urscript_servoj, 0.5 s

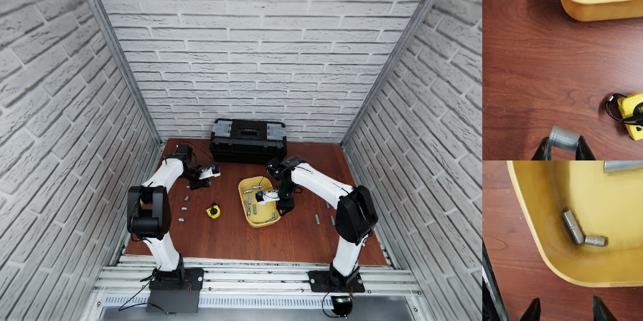R joints 34 108 89 -80 -8 -55, 251 -109 112, -22 3 -98, 98 -2 -22, 42. L joints 0 104 79 -53 27 76, 376 225 112, 17 -45 -88, -98 -20 -9, 22. Camera -113 66 891, 63 0 -78, 1 -100 1
servoj([0.5922, 1.8854, 1.5510, -1.3887, -0.1417, -0.9644]) # right
rq_move(140) # right
servoj([-0.0083, 1.8096, 1.3769, -0.9265, 0.4675, 1.3265]) # left
rq_move(195) # left

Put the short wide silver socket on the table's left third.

servoj([0.6942, 2.0433, 1.7345, -1.4950, -0.1456, -1.3349]) # right
servoj([0.1781, 1.9264, 1.1867, -0.5037, 0.5579, 1.2088]) # left
rq_move(223) # left
